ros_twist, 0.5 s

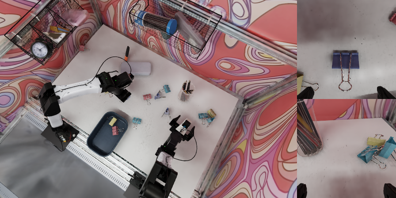R 408 -309 72, 93 -12 -34, -13 -99 1, 94. L 362 99 88, 21 -4 -98, -19 -98 0, 75. Camera 156 -215 1037, 26 16 -95, 53 -85 0

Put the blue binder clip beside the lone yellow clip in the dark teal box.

right_twist: {linear: {x: 0.000, y: 0.000, z: 0.000}, angular: {x: 0.00, y: 0.00, z: 0.00}}
right_gripper: {position: 0.094}
left_twist: {linear: {x: 0.010, y: -0.003, z: -0.060}, angular: {x: 0.00, y: 0.00, z: 0.00}}
left_gripper: {position: 0.076}
